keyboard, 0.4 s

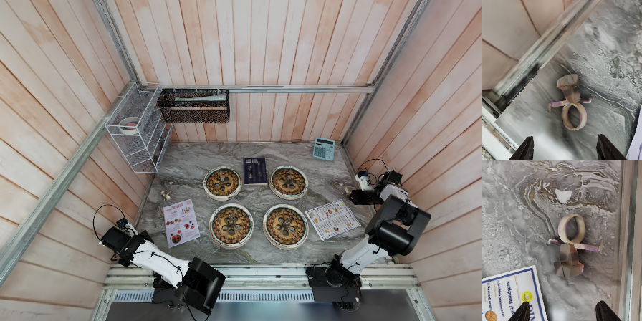R 539 840 458, -5 90 44, 100 4 5, 51. L -423 820 248, -37 85 38, 75 3 66, 49. Camera 907, -1 77 64, 100 2 0

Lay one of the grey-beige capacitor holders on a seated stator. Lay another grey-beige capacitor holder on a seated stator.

R> d1 s1 L> f1 s1
